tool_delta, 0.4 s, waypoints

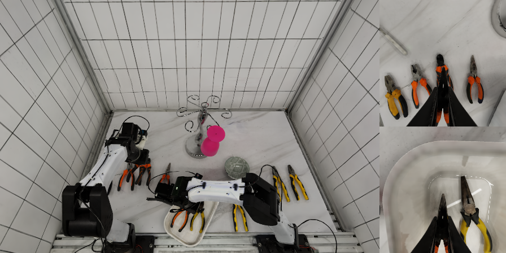R -8 845 287, 11 96 24, 88 1 -47, 16. L -225 765 455, 8 94 33, 98 -1 -22, 17. Camera 884, -1 76 65, 100 1 0

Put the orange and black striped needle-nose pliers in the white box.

R499510521495502499484 L502500499500500500483
